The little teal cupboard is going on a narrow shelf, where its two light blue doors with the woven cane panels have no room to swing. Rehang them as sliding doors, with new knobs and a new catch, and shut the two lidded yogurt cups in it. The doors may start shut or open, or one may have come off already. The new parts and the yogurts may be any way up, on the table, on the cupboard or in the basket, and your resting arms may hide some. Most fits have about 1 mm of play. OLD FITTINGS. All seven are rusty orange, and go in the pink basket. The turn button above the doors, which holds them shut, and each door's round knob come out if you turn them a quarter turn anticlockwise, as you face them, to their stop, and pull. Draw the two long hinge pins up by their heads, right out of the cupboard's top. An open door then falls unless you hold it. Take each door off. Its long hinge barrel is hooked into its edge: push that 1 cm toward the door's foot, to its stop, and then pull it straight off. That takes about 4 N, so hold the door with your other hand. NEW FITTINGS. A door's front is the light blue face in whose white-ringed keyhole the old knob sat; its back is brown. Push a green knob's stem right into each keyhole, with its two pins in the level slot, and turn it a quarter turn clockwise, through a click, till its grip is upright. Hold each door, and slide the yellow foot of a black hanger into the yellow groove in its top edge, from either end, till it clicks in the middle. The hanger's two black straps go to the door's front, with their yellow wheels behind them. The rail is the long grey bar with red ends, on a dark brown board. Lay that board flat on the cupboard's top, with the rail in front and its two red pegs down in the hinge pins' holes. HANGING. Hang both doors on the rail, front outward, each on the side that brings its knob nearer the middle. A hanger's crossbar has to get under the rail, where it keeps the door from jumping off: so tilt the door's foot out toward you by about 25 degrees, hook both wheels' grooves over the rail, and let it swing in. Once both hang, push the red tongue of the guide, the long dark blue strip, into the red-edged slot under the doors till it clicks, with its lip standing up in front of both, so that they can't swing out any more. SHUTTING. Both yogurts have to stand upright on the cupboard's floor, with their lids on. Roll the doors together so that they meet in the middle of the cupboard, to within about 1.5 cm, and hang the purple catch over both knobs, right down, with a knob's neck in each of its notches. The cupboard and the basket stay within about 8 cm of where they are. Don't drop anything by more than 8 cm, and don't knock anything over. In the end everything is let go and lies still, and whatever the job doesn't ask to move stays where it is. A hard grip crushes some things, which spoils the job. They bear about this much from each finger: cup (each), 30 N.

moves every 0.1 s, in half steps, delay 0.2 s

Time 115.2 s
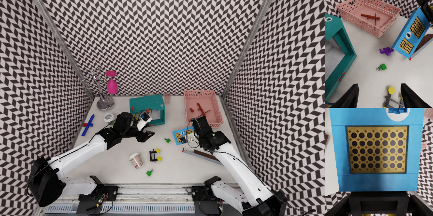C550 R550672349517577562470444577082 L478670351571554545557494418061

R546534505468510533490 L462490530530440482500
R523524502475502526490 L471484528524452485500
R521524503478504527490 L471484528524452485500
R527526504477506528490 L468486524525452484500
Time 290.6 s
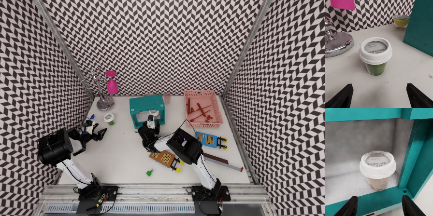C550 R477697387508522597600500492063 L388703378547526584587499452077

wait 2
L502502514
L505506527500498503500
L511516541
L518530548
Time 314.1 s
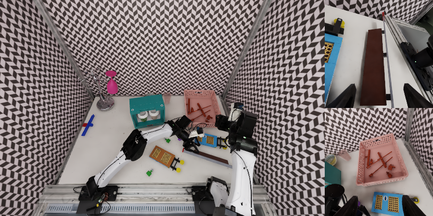C550 R574648357500550587597522488063 L551704336574543449470453417069

L529518488
L521508497
L517504501
L513504502
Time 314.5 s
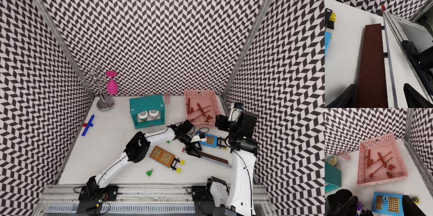C550 R574648357500550587597522488063 L554709332573543446469451418069

L513506502
L511506501
L516508497
L516508491
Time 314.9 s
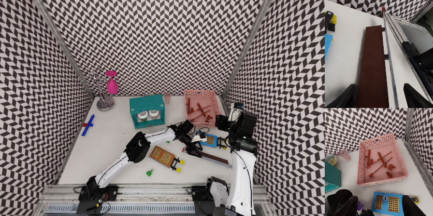C550 R574648357500550587597522488063 L555709332574542447469452418069

L512504492
L512504492
L512504495
L512504498
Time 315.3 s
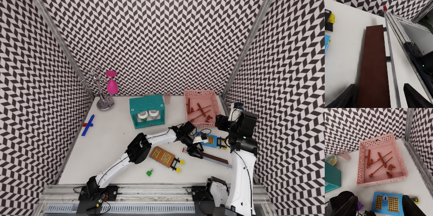C550 R574648357500550587597522488063 L557711331573543448469452418069

L512506495
L510510494
L508508494
L506510495
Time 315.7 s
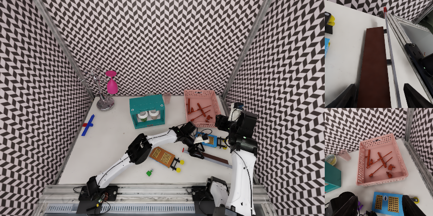C550 R574648357500550587597522488063 L558711330574543448470452418069

L503510497
L503510497
L502510496
L500510497
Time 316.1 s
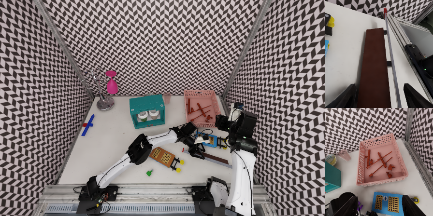C550 R574648357500550587597522488063 L559711330574543448470452417069

L500510497
L500510497
L499508496
L497510497
L497508497
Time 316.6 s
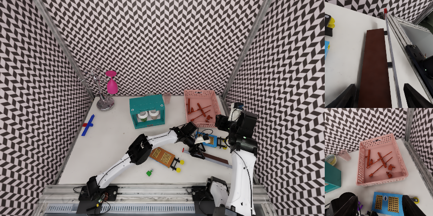C550 R574648357500550587597522488063 L559711330574543448470453417069

L497508497
L497508497
L495514494499502508500
L491518492498504513500
L490518495499504511500
L493512498501504510500
L496506501504504507500
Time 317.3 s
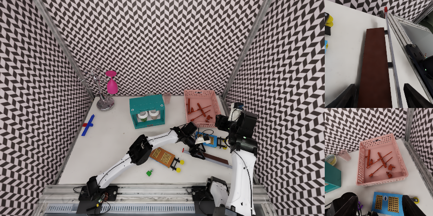C550 R574648357500550587597522488063 L560711330573544448470452418069

L495504504504504505500
L493504504
L490504501
L491504502
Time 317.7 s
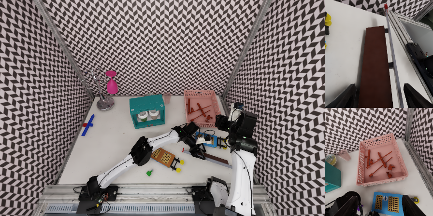C550 R574648357500550587597522488063 L560712329571546447469452418069

L493502504
L493502504
L494502505
L495500507
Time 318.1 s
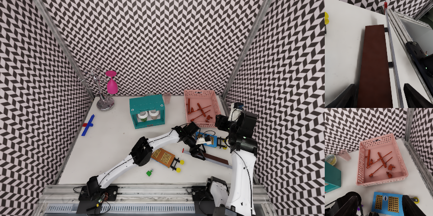C550 R574648357500550587597522488063 L560712329570547446469452418069

L497500505
L498498507
L500498506
L500498506
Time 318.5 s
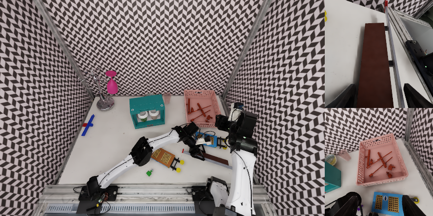C550 R574648357500550587597522488063 L559712329569547446469452418069

hold
L501498502500500500460
L503498500500500500460
L500500500499500498460
L500500500500498500460
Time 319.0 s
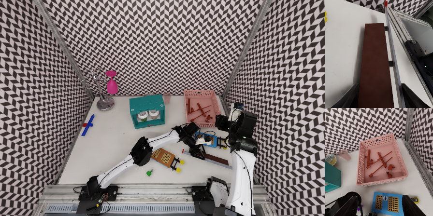C550 R574648357500550587597522488063 L559712329569547446469452418058

L500500500500498500460
hold
L500502503
hold
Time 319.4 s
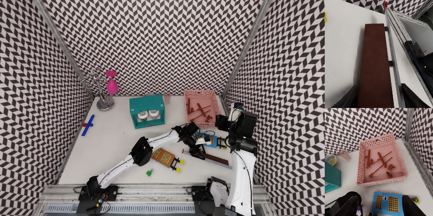C550 R574648357500550587597522488063 L559712329570546445468452418058

hold
L498502504
L498502504
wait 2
L493482504
L484464506500498503490
L475436505
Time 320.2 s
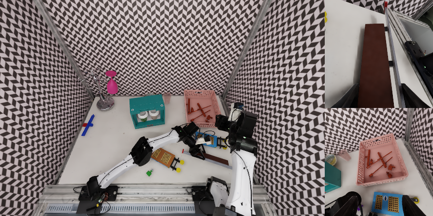C550 R574648357500550587597522488063 L559712329570546445468451419058

L471408503501498502490
L455388512513488491490
L447368524524480479490
L465368527528480474490
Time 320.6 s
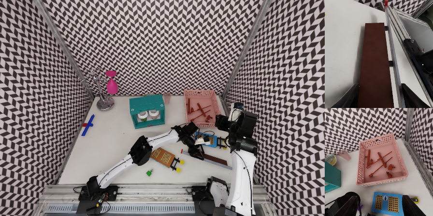C550 R574648357500550587597522488063 L556712328568548445470449419058

L477364541535478464490
L473370539537478460490
L447372527535478464490
L467362529533482461490
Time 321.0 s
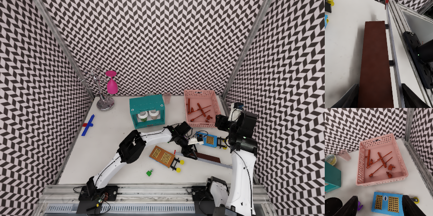C550 R574648357500550587597522488063 L545709328570555455480455413058

L500360534529488460490
L495364534528488463490
L468374524527486467490
L438378516526484472490
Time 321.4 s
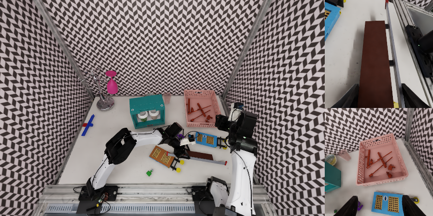C550 R574648357500550587597522488063 L535706330575557467486464408058

L456372522527486469490
L464362528530488467490
L461364531532488467490
L443370525532488470490
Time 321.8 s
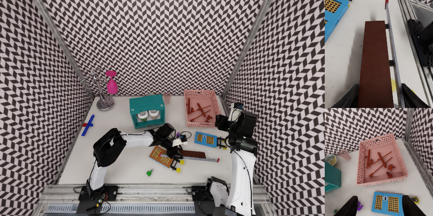C550 R574648357500550587597522488063 L523704330576560475494468405058

L455380525529490472490
L457380526529492472490
L454382526529494475490
L437386522529494478490
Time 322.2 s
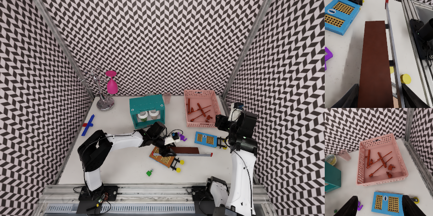C550 R574648357500550587597522488063 L513698332578561485500476403058

L453392519526496478490
L453390519524496479490
L450394519523498481490
L436392521523496483490
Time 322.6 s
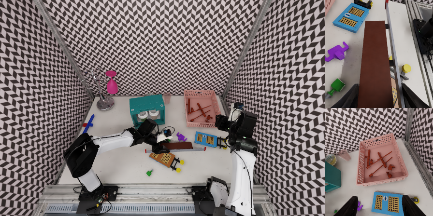C550 R574648357500550587597522488063 L503692335579561493505482402058

L452400518521498482490
L453396516521500482490
L451398516521502482490
L440392519521502482490
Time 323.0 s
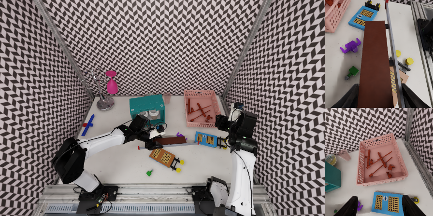C550 R574648357500550587597522488063 L493686339579561500510488401058

L458394515520504480490
R487502503504502507500 L463384516522506479490
R473502505507506515500 L464376520522508476490
R463502506511510522500 L457368526522508476490
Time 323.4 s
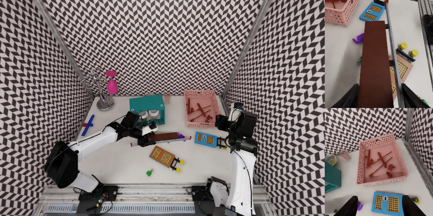C550 R573648357500550587597522488063 L482683344577564506515490402058

R477494504510512518500 L469378522522506476490
R475492505513514521500 L473378521522508476490
R465494509514514522500 L471380522520510477490
R447502509513514528500 L464374531520510477490
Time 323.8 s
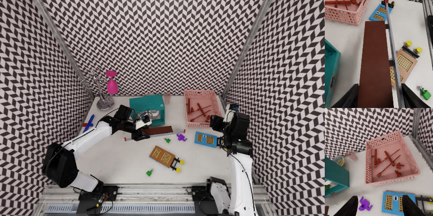C550 R567649358496547588594531488063 L474677350576564509518493402058

R465496506512514524500 L474390528519508479490
R470492508515516524500 L481406530514510480490
R465494509515516527500 L483414530510510481490
R448498510516514528500 L478406545510510481490
